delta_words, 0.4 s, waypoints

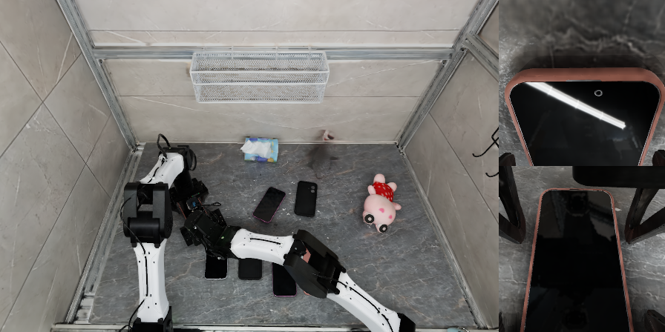R -177 878 472, -42 59 69, 85 -1 53, 91. L -215 875 537, 5 100 -9, 86 0 51, 90. Camera 899, 0 77 63, 100 0 0

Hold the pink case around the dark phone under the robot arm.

R left 2 down 18 away 6 tipaway 0 L down 15 near 1 tipaway 0 open 1
